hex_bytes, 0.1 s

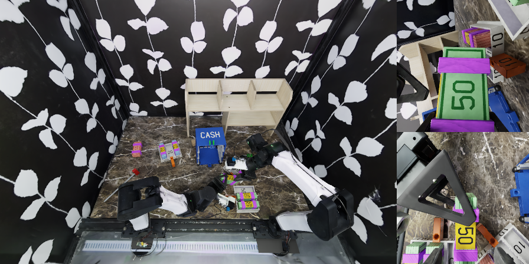R 180 719 337, -56 82 -4, -4 3 100, 55. L 126 766 331, 64 25 73, -34 94 -4, 51. Camera 883, 1 77 64, 100 -1 0

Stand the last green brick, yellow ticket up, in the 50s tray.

80080080080080080065B8008008008008008009F9
